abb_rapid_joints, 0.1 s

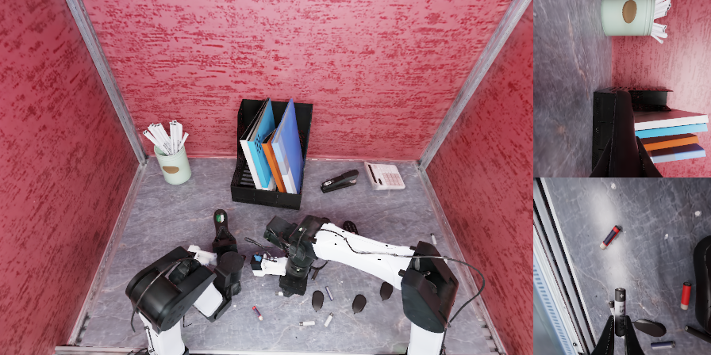R joints 53 109 86 -67 -18 -23, 172 11 101, -24 18 -95, 94 -22 -28, 9. L joints -37 103 18 73 -48 -99, 348 198 109, 97 19 -13, 13 3 99, 20. Camera -111 81 910, 65 -1 -76, -1 -100 1
T_ROB_R: MoveAbsJ [53.3,109.1,86.1,-66.8,-18.2,-22.7], vmax, fine, tool0;
T_ROB_R: g_MoveTo 8.9;
T_ROB_L: MoveAbsJ [-37.4,102.9,17.6,73.5,-47.9,-99.0], vmax, fine, tool0;
T_ROB_L: g_MoveTo 20.2;

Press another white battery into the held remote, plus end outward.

T_ROB_R: MoveAbsJ [52.9,107.7,92.7,-74.1,-15.6,-0.7], vmax, fine, tool0;
T_ROB_R: g_MoveTo 0.0;
T_ROB_L: MoveAbsJ [-47.6,103.0,17.7,73.5,-47.6,-99.0], vmax, fine, tool0;
T_ROB_L: g_MoveTo 0.0;
